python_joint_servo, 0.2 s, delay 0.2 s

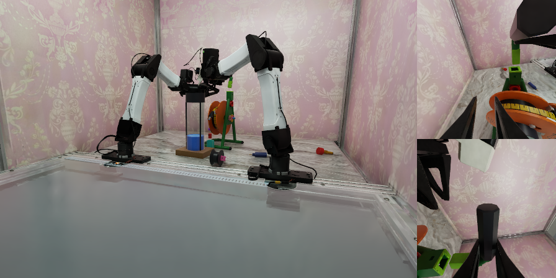R joints 56 102 82 22 63 -83, 392 5 363, 99 -13 3, -5 -15 99, 23. L joints -9 113 88 14 73 23, 461 68 281, 13 -99 -7, -97 -11 -21, 29. Camera -796 -343 273, 92 33 -19, 34 -94 0
right.servo_j([0.974, 1.773, 1.440, 0.392, 1.104, -1.455])
right.gripper.move(0.023)
left.servo_j([-0.151, 1.976, 1.537, 0.249, 1.279, 0.406])
left.gripper.move(0.029)

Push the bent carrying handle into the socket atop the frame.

right.servo_j([0.961, 1.780, 1.419, 0.407, 1.093, -1.423])
right.gripper.move(0.000)
